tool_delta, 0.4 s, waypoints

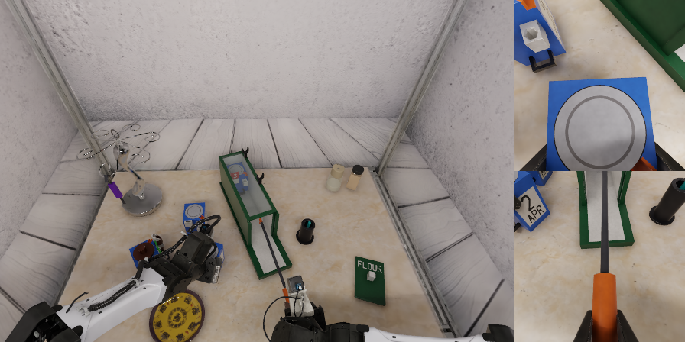R 104 745 241, -21 65 73, 96 -1 28, 20. L -137 784 376, 14 81 57, 97 1 -25, 71. Camera 863, 1 72 69, 100 -2 0

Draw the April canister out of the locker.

R533493540512504496480 L502499502500505496523
